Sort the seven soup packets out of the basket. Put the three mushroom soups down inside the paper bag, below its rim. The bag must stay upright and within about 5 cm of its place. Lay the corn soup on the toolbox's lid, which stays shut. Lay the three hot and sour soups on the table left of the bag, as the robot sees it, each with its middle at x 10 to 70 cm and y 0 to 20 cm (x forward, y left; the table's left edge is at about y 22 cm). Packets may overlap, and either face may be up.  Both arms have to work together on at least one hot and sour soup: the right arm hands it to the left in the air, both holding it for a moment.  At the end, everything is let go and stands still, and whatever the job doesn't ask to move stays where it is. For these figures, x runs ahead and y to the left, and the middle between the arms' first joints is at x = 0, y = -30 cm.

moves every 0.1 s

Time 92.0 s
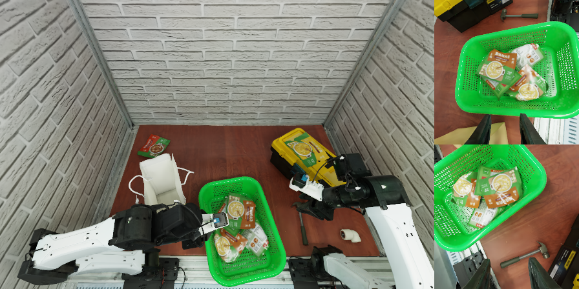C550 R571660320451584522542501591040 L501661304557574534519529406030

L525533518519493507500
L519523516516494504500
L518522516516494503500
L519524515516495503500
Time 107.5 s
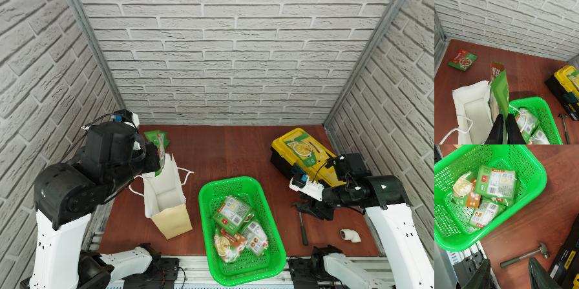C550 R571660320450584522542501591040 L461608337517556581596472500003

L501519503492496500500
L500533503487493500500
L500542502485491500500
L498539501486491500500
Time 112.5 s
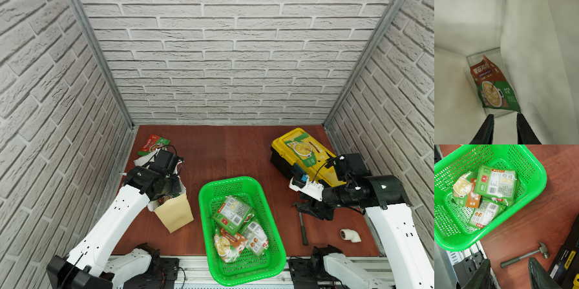C550 R571660320450584522543501591040 L459674342498592540596491525024

L497473487500491501500
L498459490505490501500
L500448496510492500500
L499444498512493499500
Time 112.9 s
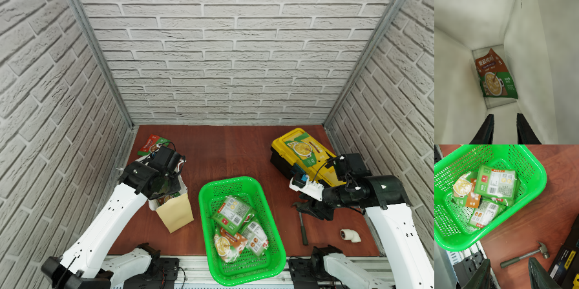C550 R571660320450584522543501591040 L460665338497591541594489531024

L497446498513495500500
L497447498513497500500
L498448498513499500500
L498447499514500499500
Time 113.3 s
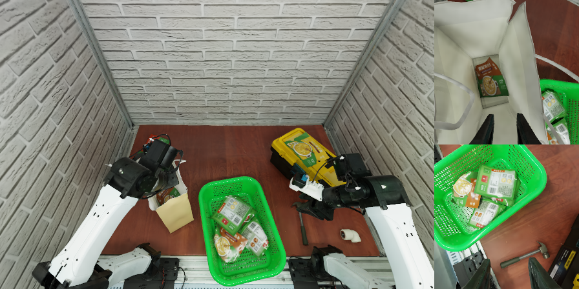C550 R571660320450584522543501591040 L461650338499586551593483532024

L502445495516505498500
L505443491518510498500
L505448486519515498500
L502452483520518498500
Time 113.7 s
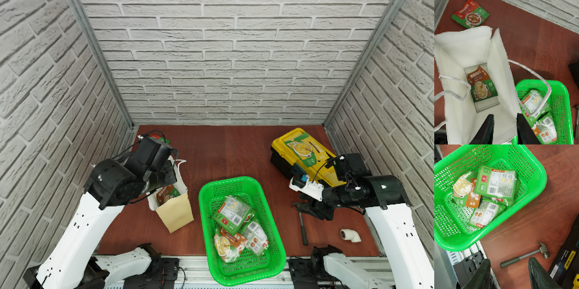C550 R571660320450584522543501591040 L464636335508578562595475519024

L497466481517521499500
L499475481516525500500
L505486483514528502500
L509495485513530504500
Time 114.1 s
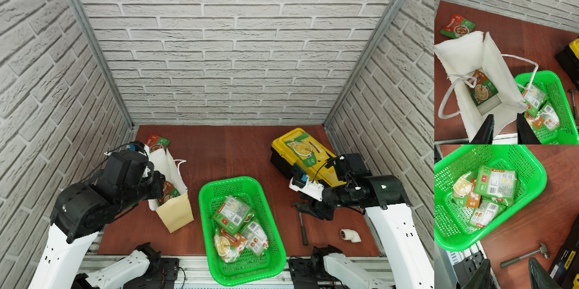C550 R571660320450584522543501591040 L461632328520571567596474499024

L514496485513532504500
L517496486514533504500
L520492484515534504500
L521490481516534503500
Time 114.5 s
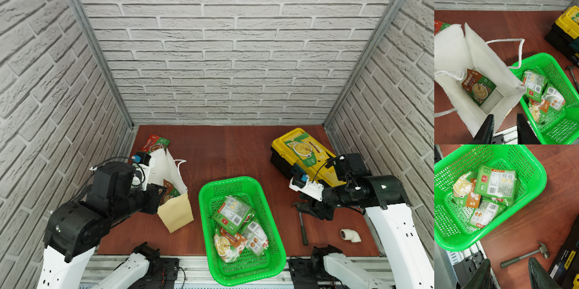C550 R571660320450584522543501591040 L462636322533570563594479474024

L522490481516534503500
L521492480515534503500
L521494480515534503500
L521496480514533503500
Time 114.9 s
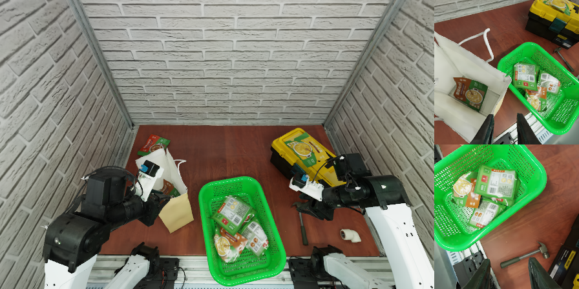C550 R571660320450584522543501591040 L466637317547567557584485448024

L519496482512528502500
L517495482511525501500
L514494485510521501500
L512494485510519501500
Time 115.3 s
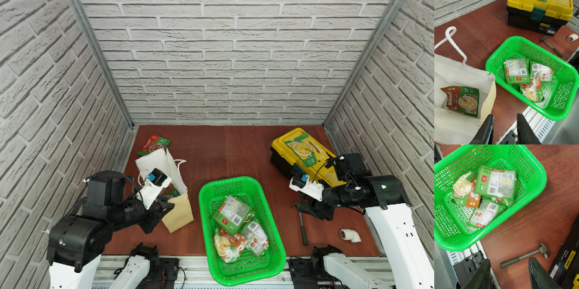C550 R571660320450584522543501591040 L471640312558566548570491429024

L511494486509518500500
L509494488509515500500
L508494489508514499500
L510494488508515499500
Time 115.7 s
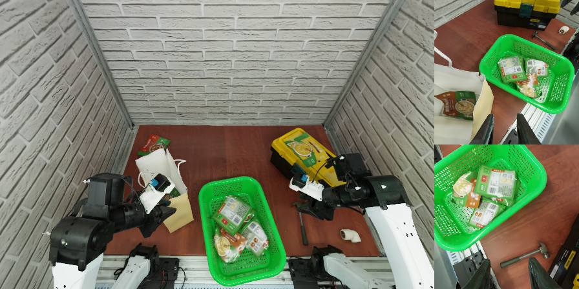C550 R571660320450584522543501591040 L472640309562565544562494422024

L509493488508514499500
L509493490507512499500
L507493493506509499500
L505492496506506499500
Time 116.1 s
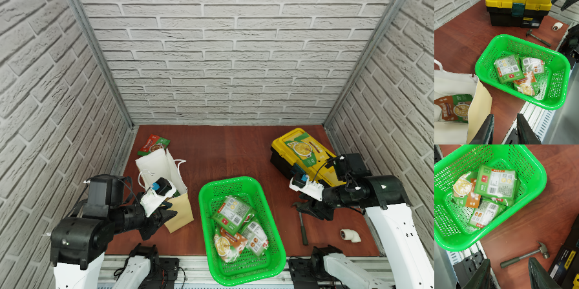C550 R571660320450584522543501591040 L473641308564565541557495418024

L504492497505505498500
L504492497505504498500
L505492497505504498500
L504492498505504499500
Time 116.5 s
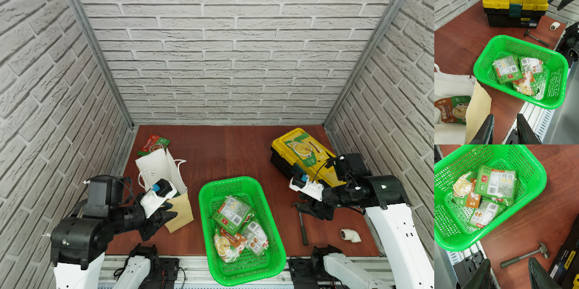C550 R571660320450584522543501591040 L474640307566564539554496416024

L502493499505502499500
L500493501504500499500
L500494501504500499500
L500495501
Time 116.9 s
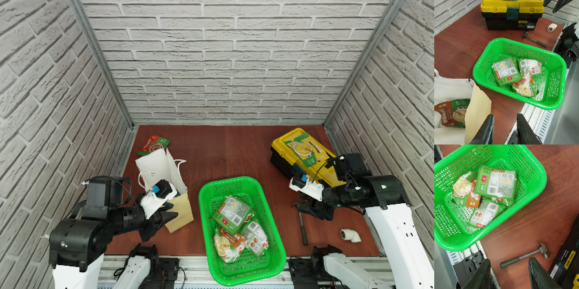C550 R571660320450584522543501591040 L474639307567562540553498415024

L500498501
hold
hold
hold
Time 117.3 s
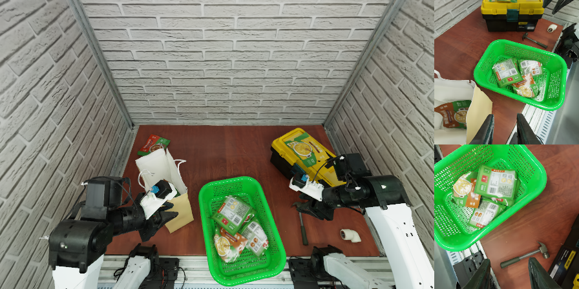C550 R571660320450584522543501591040 L474639307567562541552499415024

L499500505500495500500
L498500510499491500500
L495500520499482500494
L490504533497473501494
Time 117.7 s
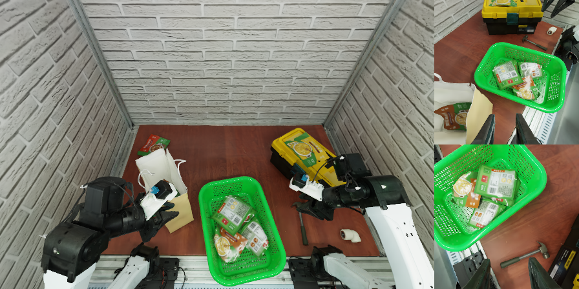C550 R571660320450584522543501591040 L475637306568560542553500415021

L487505543497465501488
L484503549499460501491
L483502551500458500492
L482502552500457500500
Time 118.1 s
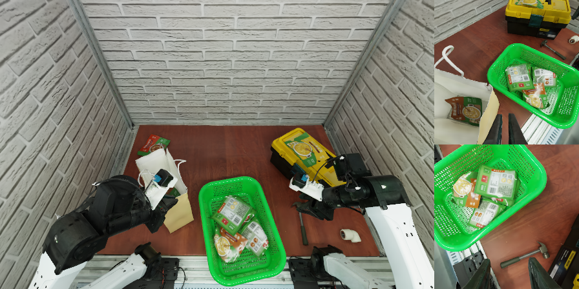C550 R571660320450584522543501591040 L474637315555562556572498431004

L482505553501460500495
L482506551502465500500
L484508551504471500500
L485507551505475499500
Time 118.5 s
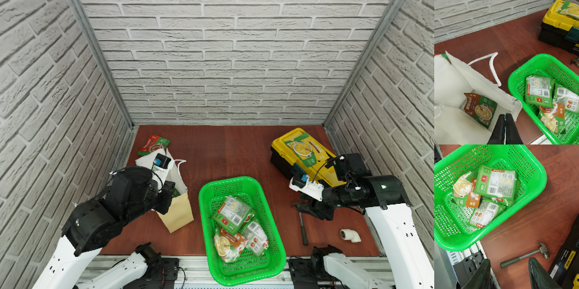C550 R571660320450584522543501591040 L470639329536562570590498456000

L497507542504483499500
L509505533504489500504
L516504525503493500500
L519505521503494500500
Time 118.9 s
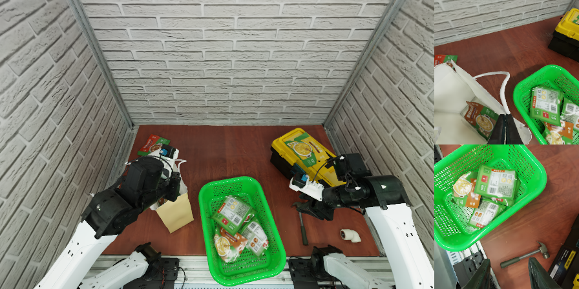C550 R571660320450584522543501591040 L473641337531561573593497462000

L515507519502494500500
L513509518502493501500
L499502511503490501500
L487495504504486500500
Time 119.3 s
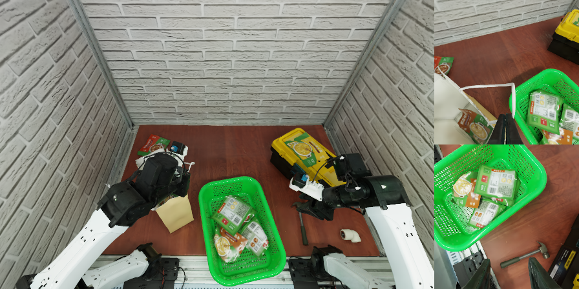C550 R571660320450584522543501591040 L478642341530561574593498464000

L471490498505481500500
L460487493505477500500
L450490491504473502500
L445495491503469502500
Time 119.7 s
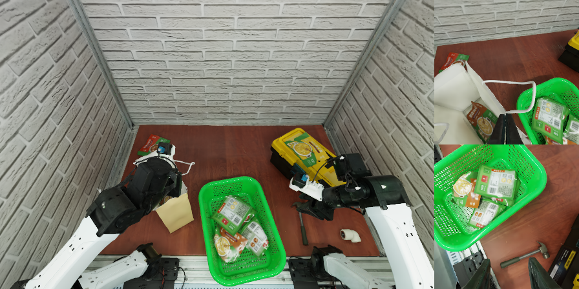C550 R571660320450584522543501591040 L469638339518556581598496481000

L444500491501469504500
L445502491501469504500
L449500488501472504500
L452501486501475504500
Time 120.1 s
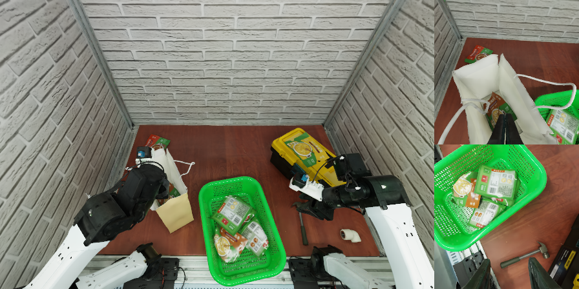C550 R571660320450584522543501591040 L457638335499556583600495504000

L456501486500478504500
L459500486499480504500
L462501487497482504500
L464503486496483504500
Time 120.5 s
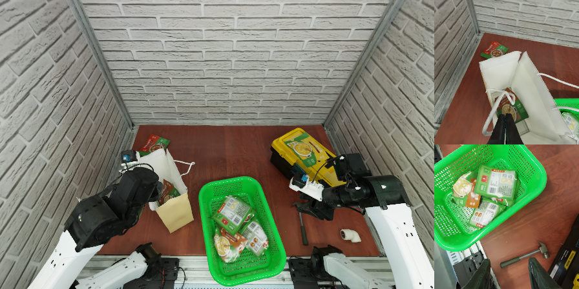C550 R571660320450584522543501591040 L448637332487558581598494519000

L465507486495484504500
L467510486495485503500
L470513486495485503500
L475517487494487502500
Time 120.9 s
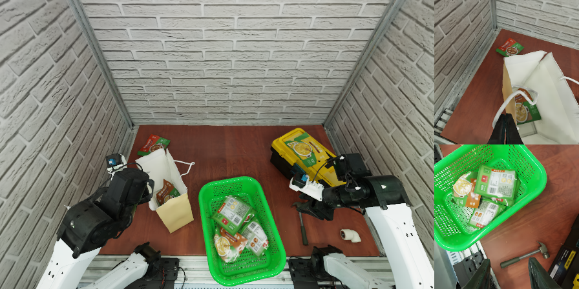C550 R571660320450584522543501591040 L440638328477560577594494532000

L483517490494491503500
L485519492494491503500
L488518493495493503500
L487519493496492504500
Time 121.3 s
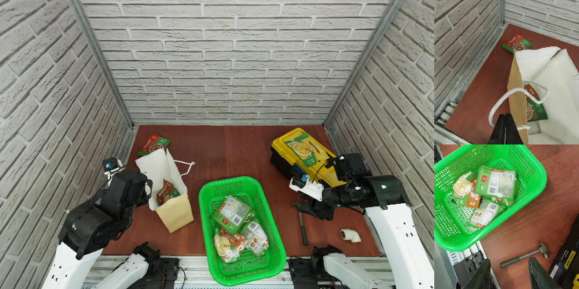C550 R571660320450584522543501591040 L436642326473562573592495539000

L488515494497493504500
L489513495497494504500
L489513496498494504500
L489514496498493504500
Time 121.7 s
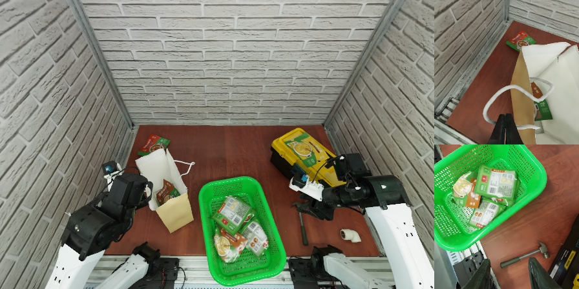C550 R571660320450584522543501591040 L435645325470564571591495542000

L490514496498494504500
L490511498499494504500
L491508498500495504500
L491505499500495504500
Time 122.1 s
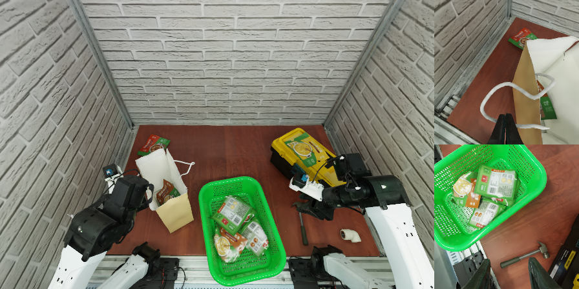C550 R571660320450584522543501591040 L435648325469565570590496543000

L492503500500495504500
L492503500500496504500
L493503500500496504500
L493503500500496504500
L493502500500496504500
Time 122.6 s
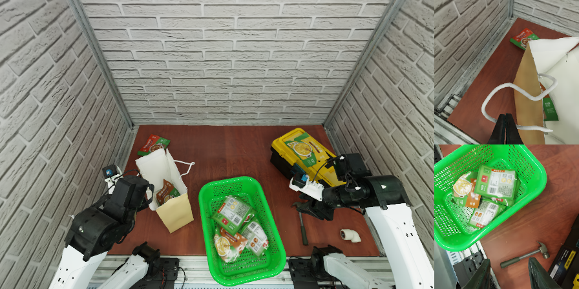C550 R571660320450584522543501591040 L434648325468564570589496544000

L494501499500497503500
L496500500
hold
hold
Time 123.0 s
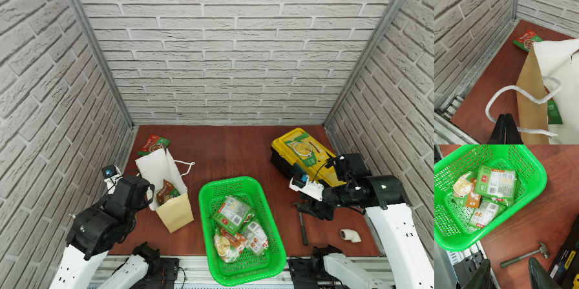C550 R571660320450584522543501591040 L433648325465563569589498546000

hold
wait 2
L501493499497504499500
L502484499494508498500
L508471501492515496500
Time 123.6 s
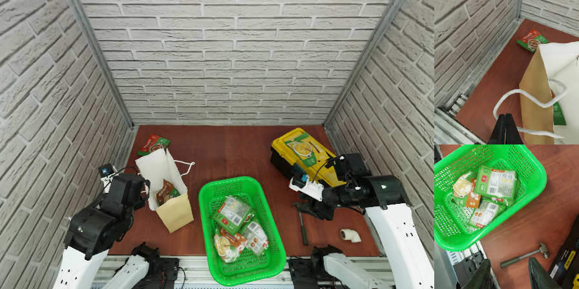C550 R571660320450584522543501591040 L430646324463565567587499549000

L517463502491524495500
L527465504490532495500
L533470503489537496500
L539478503492540499514
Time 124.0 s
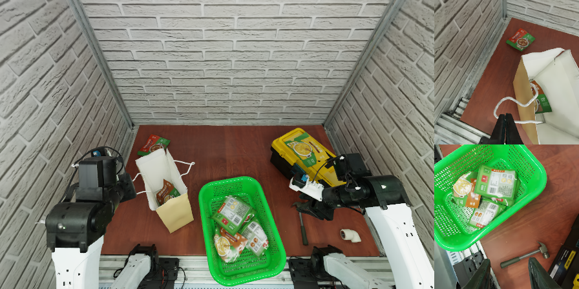C550 R571660320450584522543501591040 L432633326477570568595500533002

L541482502496540501506
L543490499499538504500
L542492499501535506500
L541495499503532508508
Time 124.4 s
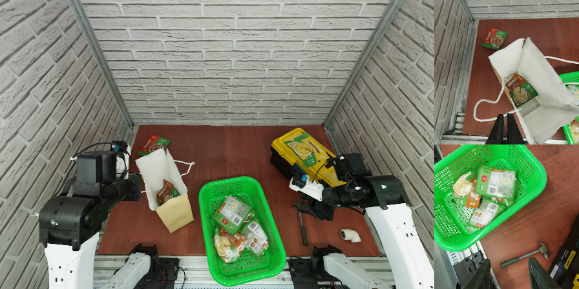C550 R571660320450584522543501591040 L442630327496572570600504502002

L536495499505528509508
L532496499506525510509
L530498501506522510505
L531500503506521511507
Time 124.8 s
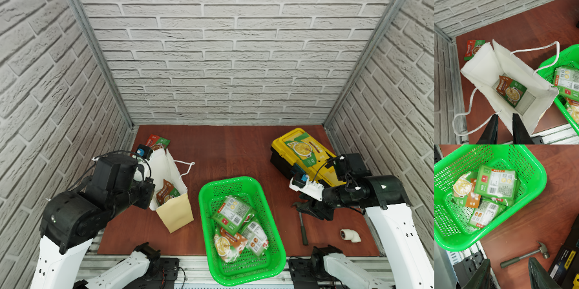C550 R571660320450584522543501591040 L455631326512571570593516467015

L532502503506520512505
L534505503505519513507
L535507503504518514505
L536509502504517515508
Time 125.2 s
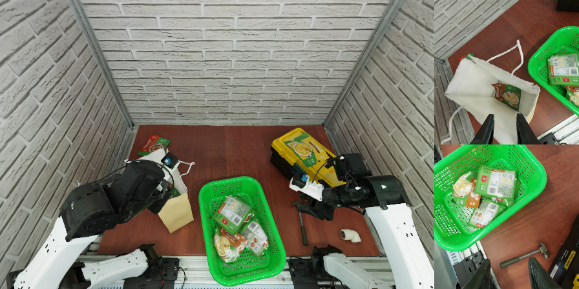C550 R571660320450584522543501591040 L467634325518571568578531446024

L536510500504516515505
L536512498504516515507
L536514497504516516505
L536517495504517516508
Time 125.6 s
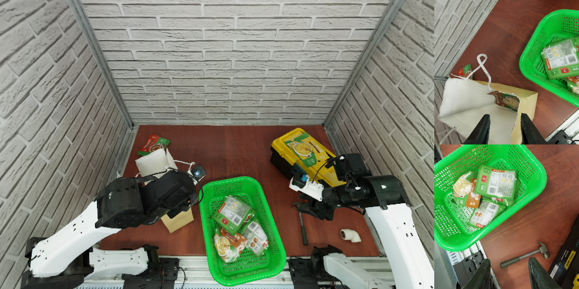C550 R571660320450584522543501591040 L479640324517574565559546433034

L536520494504518516506
L535524494503519516500
L533525493503519515500
L525517495502514511500
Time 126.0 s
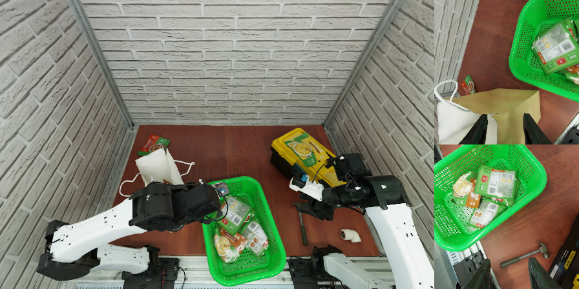C550 R571660320450584522543501591040 L489649323514576564536556425038

L525520494502514511500
L525524494501515511500
L522523493501513510500
L522527493500514512500
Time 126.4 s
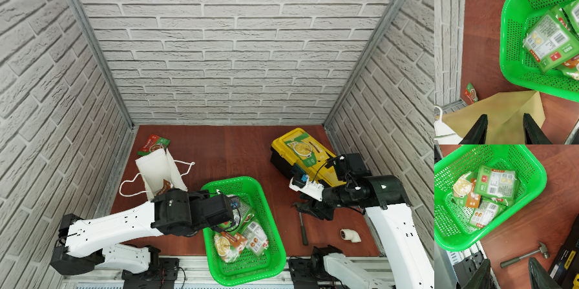C550 R571660320450584522543501591040 L495657321512577562519560422038

L523529492500515512500
L520527492500514511500
L520531491500514512500
L521533490500515512500
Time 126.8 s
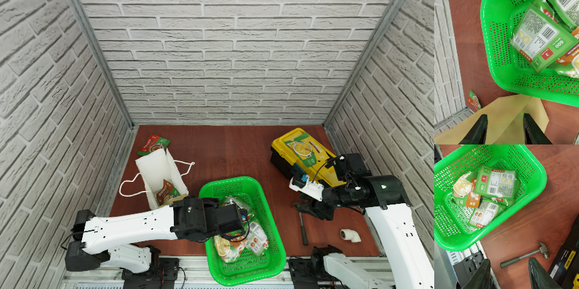C550 R571660320450584522543501591040 L500667319509579561500561421038

L519530491500513511500
L519533491500514512500
L520533491501515513500
L517530491501514512500
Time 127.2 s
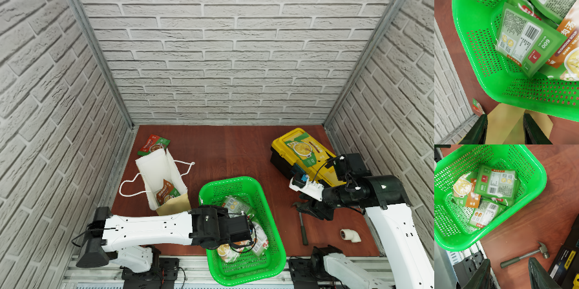C550 R571660320450584522543501591040 L504677318506580560484560422038

L518533490500514513500
L518534490500514513500
L516532490500513512500
L515532490500513512500
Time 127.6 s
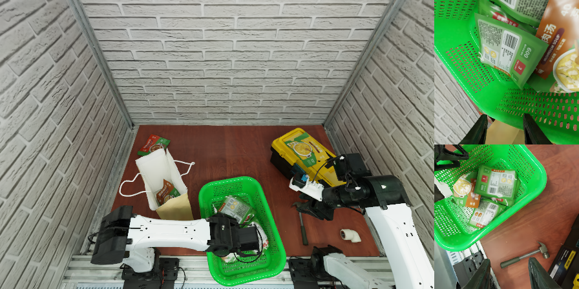C550 R571660320450584522543501591040 L509690315501580560464556425038

L514528491500512510500
L513525492500512509500
L511523492500510509500
L508516493499508507500
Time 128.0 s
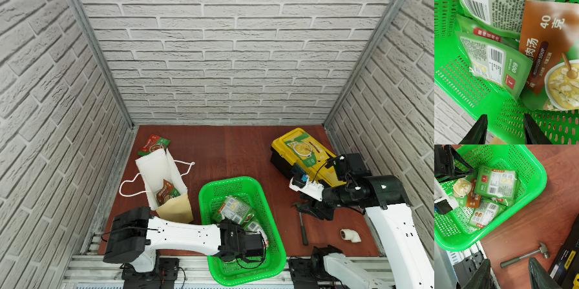C550 R571660320450584522543501591040 L513698314500580560452552430038

L507514493499507506500
L505512494499506505500
L504512493499506505500
L502513493499506506500
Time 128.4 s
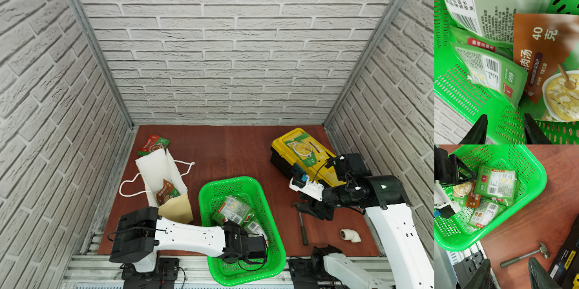C550 R571660320450584522543501591040 L515701313500580560448551432038

L502512493499506506500
L502512494499505506500
L502511494499505506500
L501508494499504505500
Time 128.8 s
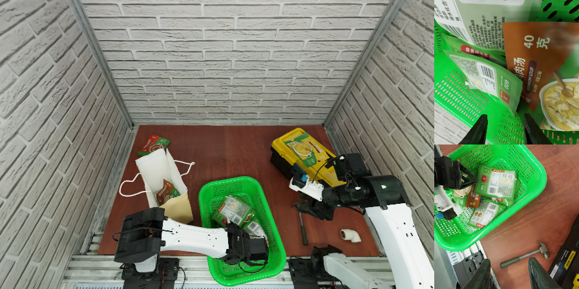C550 R571660320450584522543501591040 L515704313499580560444549433038

L500505494499503503500
L499503494499502503500
L499503495499502503500
L498503495499502503500
L498503495499502503500
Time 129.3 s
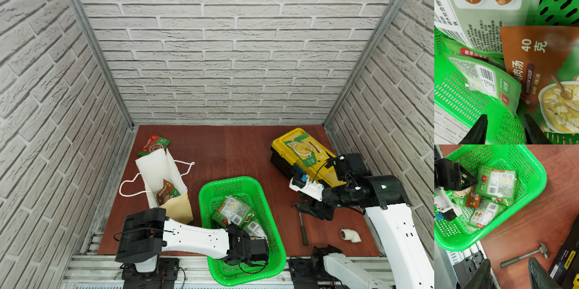C550 R571660320450584522543501591040 L516704313499580560443549434038

L498502495499502502500
L498502497
L498502498
L498502499
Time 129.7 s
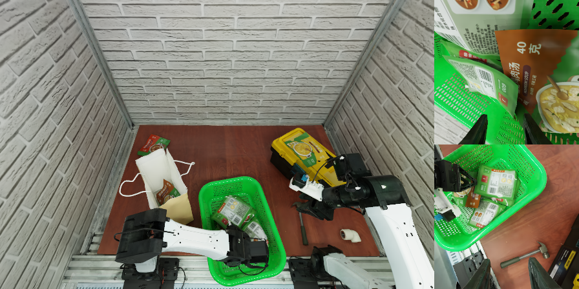C550 R571660320450584522543501591040 L516704312499580560441548435038

L499501499
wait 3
L498508504
L497514508
L498514508
L503512510
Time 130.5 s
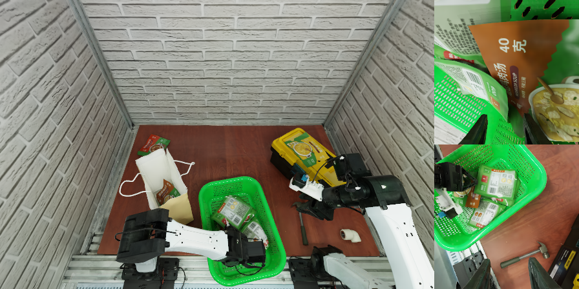C550 R571660320450584522543501591040 L513708312497580559439545435038

L506509511500499497500
L506509512500499497500
L505508510
L505507510500499497495
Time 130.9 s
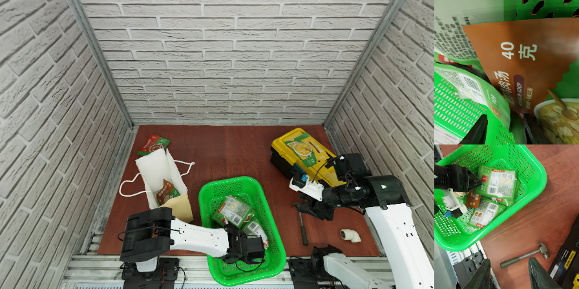C550 R571660320450584522543501591040 L514711315498580559439546435037

L506506510500499497495
L505506510
L506506510
L505504508
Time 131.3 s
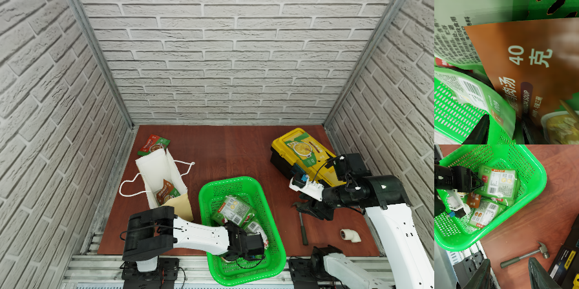C550 R571660320450584522543501591040 L515712316498580559439546435034

L504503506
L503502505
L502502504
L502502504
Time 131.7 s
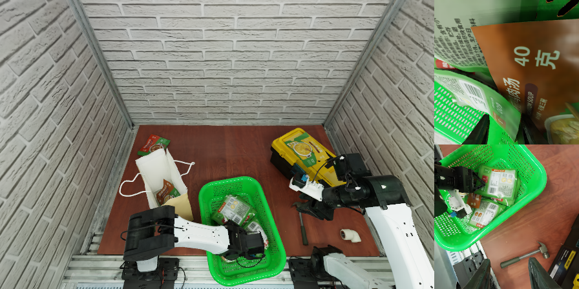C550 R571660320450584522543501591040 L515713317499580559440547435034

L501501503
hold
hold
hold
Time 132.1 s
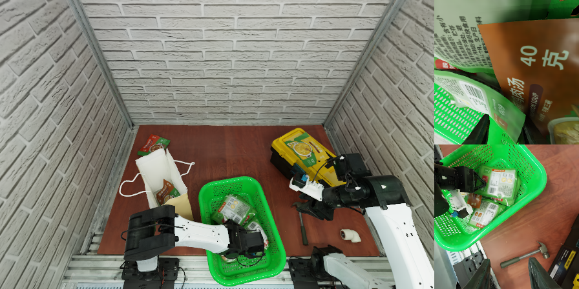C550 R571660320450584522543501591040 L515713318499580559441547435034

hold
L498501498500500500494
L496502496500500500494
L497501496500500500488
L498498496500500500488
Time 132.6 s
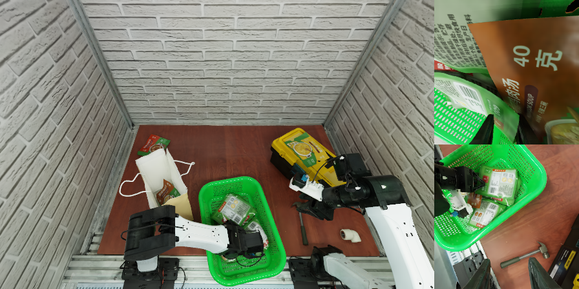C550 R571660320450584522543501591040 L515714318499581559440547435021

L498495497500500500488
L499493498500500500490
L501484496500500499490
L502475494499500499491
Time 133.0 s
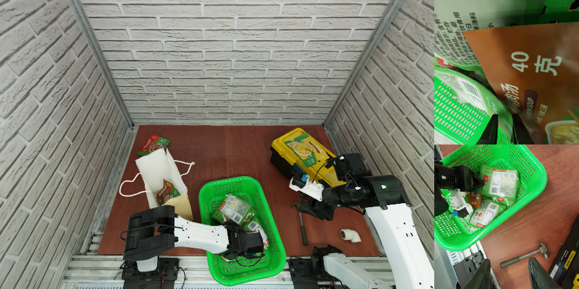C550 R571660320450584522543501591040 L515712318499580561441548436014

L504462494499500500492
L504454495499499501493
L504444497499500502494
L502437497498500503495
